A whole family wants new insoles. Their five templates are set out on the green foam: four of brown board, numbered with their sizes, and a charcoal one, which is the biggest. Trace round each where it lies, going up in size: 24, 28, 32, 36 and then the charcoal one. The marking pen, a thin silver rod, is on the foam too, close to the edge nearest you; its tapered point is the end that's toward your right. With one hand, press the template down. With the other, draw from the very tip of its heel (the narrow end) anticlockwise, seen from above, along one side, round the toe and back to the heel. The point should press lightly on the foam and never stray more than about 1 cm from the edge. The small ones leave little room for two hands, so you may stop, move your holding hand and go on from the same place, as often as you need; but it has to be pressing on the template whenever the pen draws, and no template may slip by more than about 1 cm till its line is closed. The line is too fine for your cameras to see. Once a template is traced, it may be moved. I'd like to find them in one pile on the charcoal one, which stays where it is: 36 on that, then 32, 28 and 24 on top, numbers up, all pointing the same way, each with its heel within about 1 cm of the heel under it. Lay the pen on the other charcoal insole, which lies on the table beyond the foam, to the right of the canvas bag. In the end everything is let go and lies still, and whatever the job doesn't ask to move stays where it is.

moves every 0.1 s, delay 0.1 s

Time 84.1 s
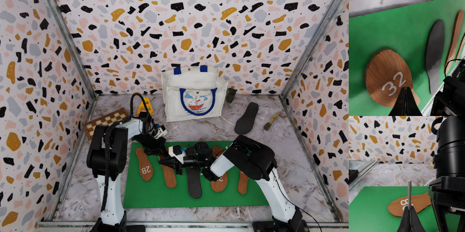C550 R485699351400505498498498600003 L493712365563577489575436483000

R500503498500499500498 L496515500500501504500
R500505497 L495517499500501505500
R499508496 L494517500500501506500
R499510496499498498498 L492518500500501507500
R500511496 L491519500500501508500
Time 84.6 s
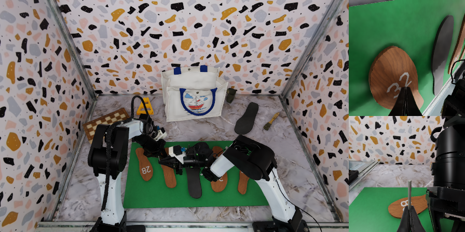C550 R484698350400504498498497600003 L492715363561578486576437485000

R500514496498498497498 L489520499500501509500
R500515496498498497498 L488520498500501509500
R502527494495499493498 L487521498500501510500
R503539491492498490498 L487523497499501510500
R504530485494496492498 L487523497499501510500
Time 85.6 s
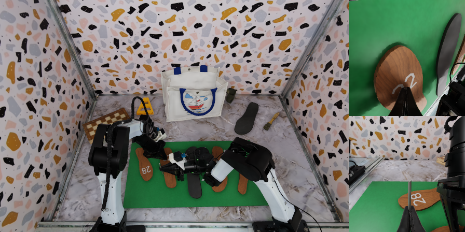C550 R486703343400507494494500600002 L492717363560579486577438485000

R508511461497490494498 L487522497499501510500
R508513463496491492498 L487522497499501510500
R509513469497492491498 L487522497499501510500
R509513474497494491498 L487522497499501510500
R511513482498496492498 L487522497499501510500
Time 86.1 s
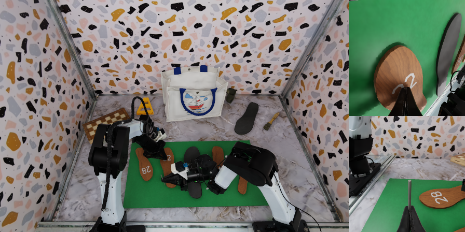C550 R488703332401510487487501599002 L492717363560579486577438485000

R512512487498497493498 L487522496499501510500
R513512493498498493498 L487522496499501510500
R514512496498499493498 L487522496499501510500
R515512498498499493498 L487522496499501510500
R515512498498499494498 L487522496499501511500
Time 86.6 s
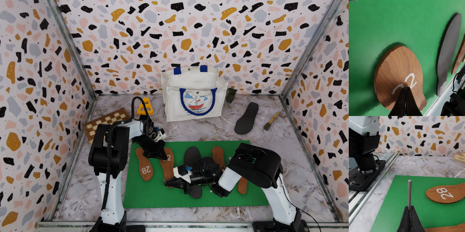C550 R492703328402513486486501599002 L492717363560578486577438485000

R515511500498500494498 L487522496499501511500
R515510501498500495498 L487522496499501511500
R515509503499501495498 L487522496499501511500
R514509505499501495498 L487522496499501511500
R511510504499501495498 L487522496499501511500
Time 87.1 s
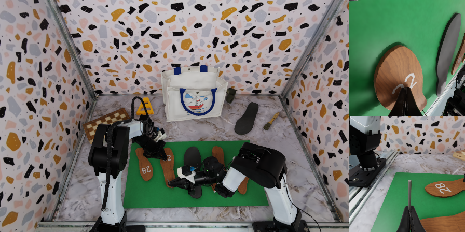C550 R496703328402514487487501599002 L492717363560578486577438485000

R508511502498500495498 L487522496499501511500
R503498501501499499498 L487522496499501511500
R500485501503498503498 L487522496499501511500
R501480501503498502498 L496503504502501504500
R501475501502498501498 L505483511506501497500
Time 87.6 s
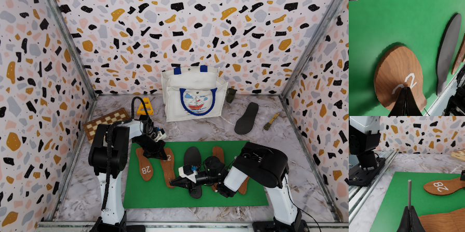C550 R497702329402514488487500599002 L492717363560578486577438485000

R502477498501497500498 L507476512507501495500
R503482496501496500498 L508469513508501495500
R515488497500494499498 L511462505506503495500
R527490499499493499498 L513456496503506496500
R542488508499491499498 L517454478502517500500
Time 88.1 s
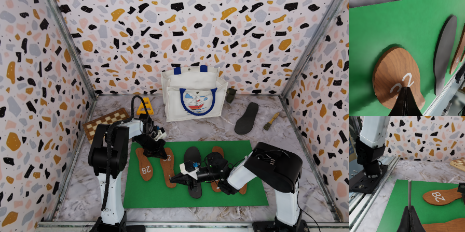C550 R498693328402512485485498599003 L492715364561578486577438485000

R551486514500489499498 L519455464502527504500
R555489519500489498498 L519466457507537508500
R557495518499488497498 L513476457511543510500
R554499517497490497498 L511484465518544509500
R550498519496492498498 L512488474522544507500
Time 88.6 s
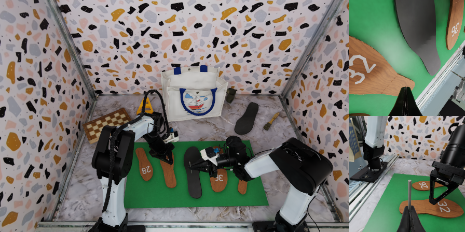C550 R520688341402513483482498598002 L499707349544583467568445452000

R545498522494496499498 L518488482527541504500
R542499525492499500498 L522490487530538501500
R539499532491505499498 L528492493533534498500
R537498540492509499498 L535494500536531494500
R534499545491514500498 L545492505539529490500
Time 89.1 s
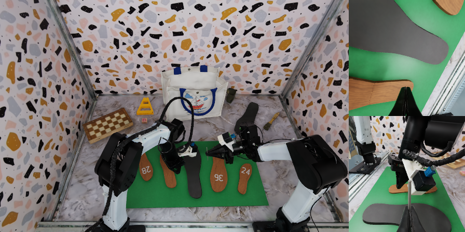C550 R536687356402515490490500599002 L506708340527593474539464415000

R533500546490518502498 L552489507540528487500
R529499544489519504498 L556484508540524485500
R527497546491521506498 L558481509539521483500
R525497547491523507498 L559477510538519482500
R525497548490525509498 L561474511538517480500
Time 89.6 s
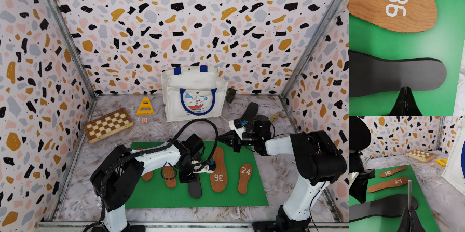C550 R548687374402513513514509599002 L521711335532595499504498400000

R527498551489528511498 L564476508537516479500
R529498554488530513498 L566477503536516479500
R523506544488526511498 L562480501530514480500
R515512534488521508498 L556482499525511481500
R506521518488513505498 L543491501517507485500
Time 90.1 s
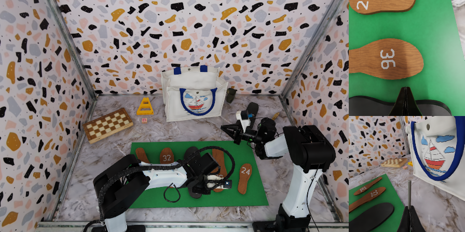C550 R556689390410507543543526586002 L539712331548585520483532407000

R501529506487507502498 L532499501512504490500
R498529499488503501498 L524495503508502492500
R496525495489501500498 L519488504507501492500
R497517496493500500498 L516484504506501492500
R498512498495500500498 L515484504505501493500
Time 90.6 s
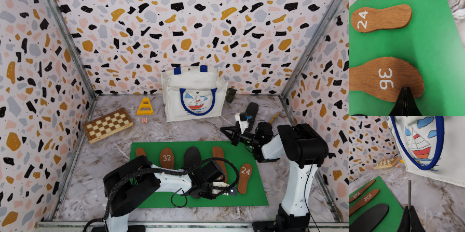C550 R557697392414510549549538578002 L545716330553581525480541411000

R500511499496500500498 L514485503504501494500
R500510499496500499498 L513485503504501494500
R500510498497500499498 L512485502504500494500
R500509498497499499498 L510487502503500495500
R500508498497499500498 L507489502502500496500
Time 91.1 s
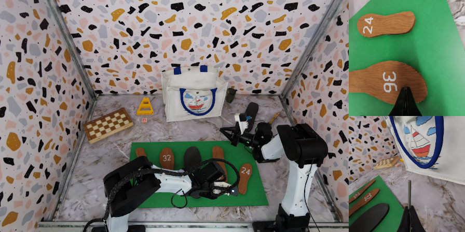C550 R557698392414511550550539577002 L547714330556579527481544412000

R499507499 L505491503
R499504499 L503492502
L503493502
L502494502
R500498500 L502495501
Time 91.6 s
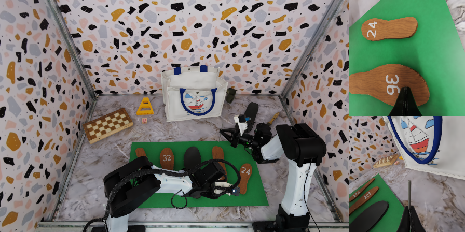C550 R557700392414513549550541576002 L548713330557577527481545413000

R500498500 L501496501
R500498500
R500498500
R500498501
R500498501
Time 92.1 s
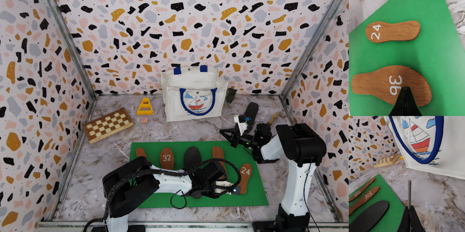C550 R556700391413512548549542577002 L549712331558576528482546413000

R500498501
R500498501
R500500501 L498506499499500502500
R500503501499501499498 L496511498
R500504501 L495515497498500503500
R500506500 L494519497498500504500
R499507500499501499498 L492522496497500505500
R499508500 L490526495497500506500
R499509499498501499498 L482535491495500510500
R499509499 L475543487493500514500
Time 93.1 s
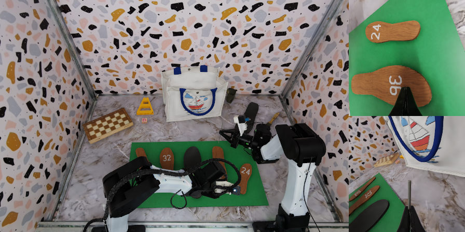C550 R556701391413513548549543576002 L549712331558576528482546413000

R499509499 L467549484491500517500
R499510499498501499498 L462552481490500520500
R499516497495501499498 L463548481490500519500
R499521495493502498498 L463547481490500519500
R494517498494501498498 L463547482490500519500
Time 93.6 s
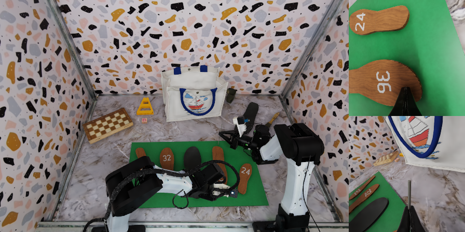C550 R556704390413515548549545575002 L546717329554580526479542412000

R489511502496499499498 L463546481491500518500
R483508501497498499498 L464546481491500518500
R481509499497497499498 L464546481491500518500
R483505492497496499498 L463546482491500518500
R486502487499496499498 L463546482491500518500
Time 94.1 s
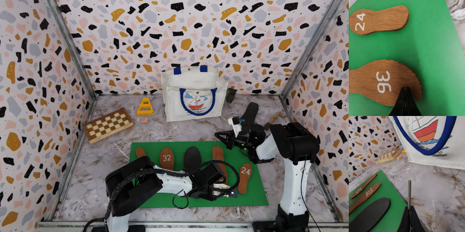C550 R551705390411516543546546577002 L546717329554580526479542412000

R488502484499496499498 L464545483491500518500
R489502479499495499498 L464545482491500518500
R490502474500494499498 L464545482491500518500
R491502470500494499498 L464545482491500518500
R493502465500493499498 L464545482491500518500
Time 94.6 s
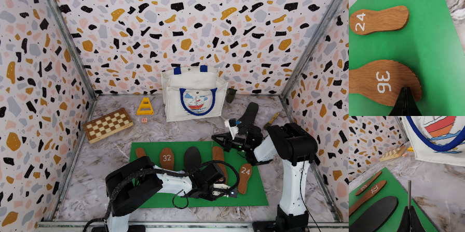C550 R547705386409516539542545579002 L546717329554580526479542412000

R494501462500493499498 L464545482491500518500
R496501460499492499498 L464545482491500518500
R496501460500492500498 L464545482491500518500
R496501462500492500498 L464545482491500518500
R496501464500493500498 L464545482491500518500
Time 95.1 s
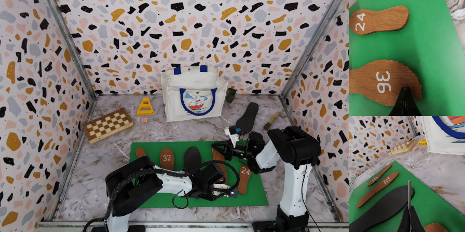C550 R545705373407516533536545582002 L546717329554580526479542412000

R494501465500492499498 L464545482491500518500
R491501466500492499498 L464545482491500518500
R488500465500490499498 L464545482491500518500
R487500464500490500498 L464545482491500518500
R487500463500489500498 L464545482491500518500
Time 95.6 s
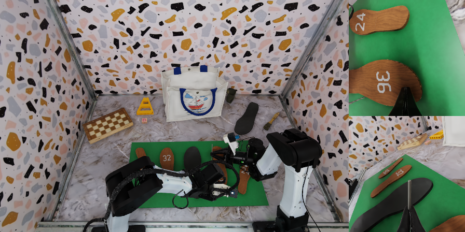C550 R542705361404516523527545585002 L546717329554580526479542412000

R487500463500489500498 L464545482491500518500
R489500464500490499498 L464545482491500518500
R492500466500491499498 L464545482491500518500
R495500472500493499498 L464545482491500518500
R497500478500494499498 L464545482491500518500
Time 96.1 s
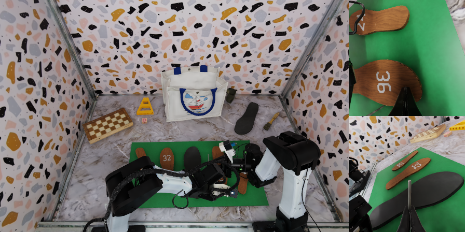C550 R537705350402516511517545588002 L546717329554580526479542412000

R499502485498496499498 L464545482491500518500
R501503488497497499498 L464545482491500518500
R501497493499498500498 L464545482491500518500
R500490496502499501498 L464545482491500518500
R500483497 L491513495497500505500
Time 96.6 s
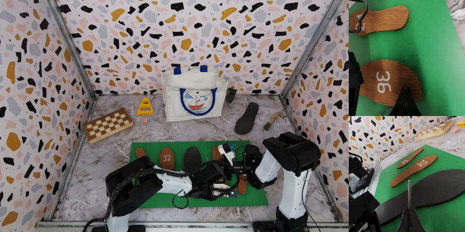C550 R537705348402516509515546588002 L546717329554580526479542412000

R501478496501500500498 L517480508504500491500
R502478496501499500498 L519473509505500490500
R504483495 L520467509505500489500
R512489494501499500498 L514460511505499489500
R519490494503499500498 L507455513504499490500
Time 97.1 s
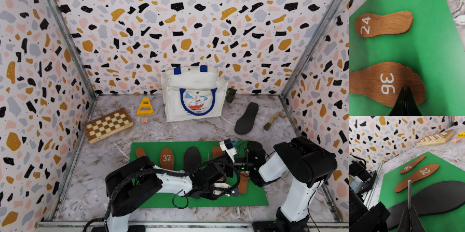C550 R537697348401514508513542590002 L548715330556579527480544412000

R524486497508498500498 L498453516499496491500
R524483498511497499498 L489457519494494492500
R523486494514496498498 L484467522486491494500
R522490492515495498498 L482476520481490495500
R520496488514495498498 L485481525478489494500
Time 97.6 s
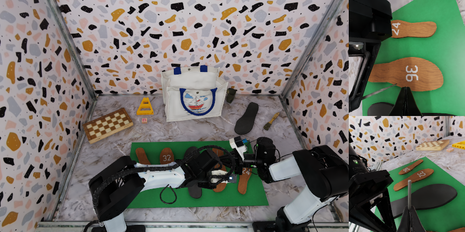C550 R546690348401513510514528595002 L544701339560575528492539408000

R517498485514495499498 L487482529478489492500
R509496487515497500498 L494486535480491491500
R502494491517498501498 L500494538482493492500
R492493492517500502498 L508507539487498496500
R485489494518502502498 L513513538491502499500
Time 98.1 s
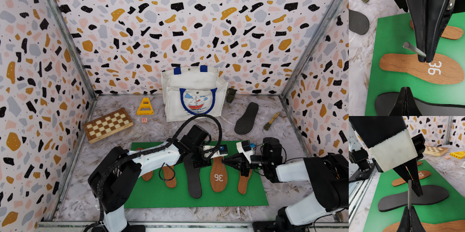C550 R550689346401512510511513598002 L540696354562575522508522403000

R477490497516504502498 L520515538497505499500
R475491502514507503498 L523515539501507499500
R476495512512511502498 L524519530498504498500
R478497519511514501498 L523522522494501498500
R483502524510516498498 L519524508487495498500
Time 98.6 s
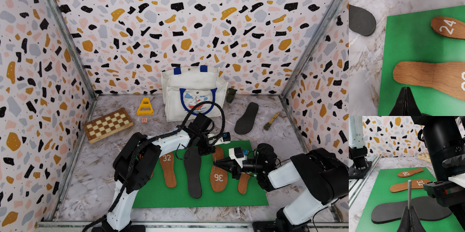C550 R540688344401510512511497599002 L548703369563576518506518402000

R487507527508517496498 L516526499482489498500
R494518517502512494498 L514521496484490498500
R498528503496507493498 L514517499488492498500
R501526495495503494498 L513509499493496498500
R501522491495501495498 L511504499495498498500
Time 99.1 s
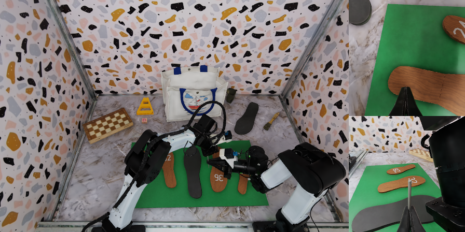C550 R535694347404515522521494598002 L552711371561578514516505401000

R502513493497501497498 L507502499497499498500
R502508496498501498498 L506502499497500498500
R502506497 L506503498497501498500
R502505498 L506503498
R502505498 L505503499
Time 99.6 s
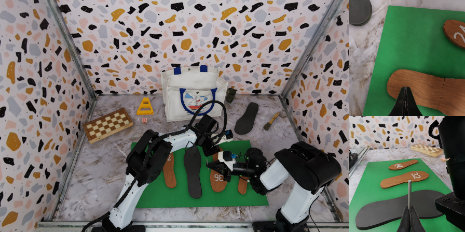C550 R535697346404518521521496598002 L553711371562577513518502402000

R502505498 L503502499
R501505498 L502500499
R501503499
hold
hold
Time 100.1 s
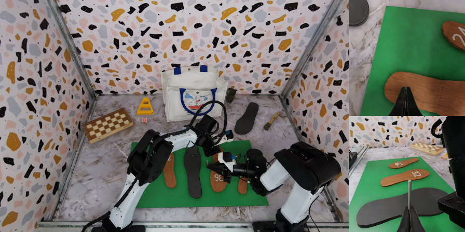C550 R536698345404519522521497598002 L554712371563577511517500401000

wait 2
R500502499 L499505500501499501500
R499504498500500499498 L498509499
R499506498 L497513499500499502500
R499504498500500500498 L496517499
R499504498 L493520498499498504500
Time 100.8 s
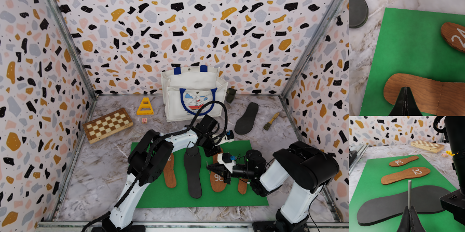C550 R536701344405521521522499598002 L555713371563577511517500401000

R499502498501499501498 L492521497499498504500
R498500499 L486527493497498507500
R498500499501499501498 L481534490495497510500
R498500498 L476541487493497513500
R498500498 L472544484492497515500
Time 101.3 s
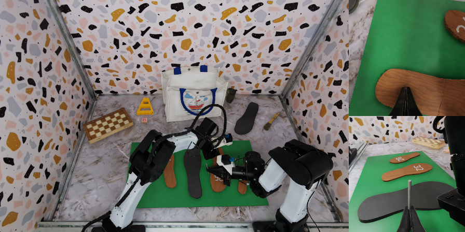C550 R536703344405522521521500598002 L553717369561579509517498402000

R500507496498499499498 L469548481490497517500
R501513494494500497498 L466553479489497519500
R501512487493497497498 L467552479489497518500
R500512480493495496498 L467551479489497518500
R501514472492493494498 L467551479489497518500
